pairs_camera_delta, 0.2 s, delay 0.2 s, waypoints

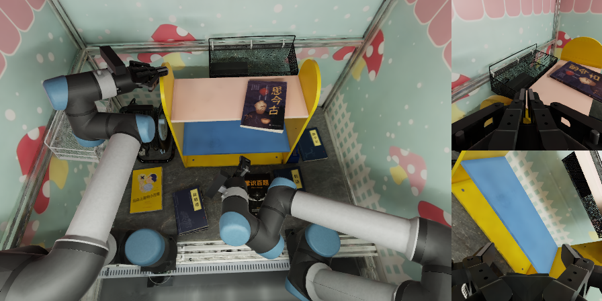R 34 60 820, 4 -48 88, 52 -74 -43, 85. L -198 -245 722, 74 -38 55, 62 70 -36, 4. Camera 1075, 1 -48 -88

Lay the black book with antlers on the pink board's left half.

R: position x=+29 y=+34 z=+62 rotation rx=-19.6 ry=-10.1 rz=+34.8 grip=+1 | L: position x=-2 y=+3 z=+5 rotation rx=-1.0 ry=-0.1 rz=-0.1 grip=-1
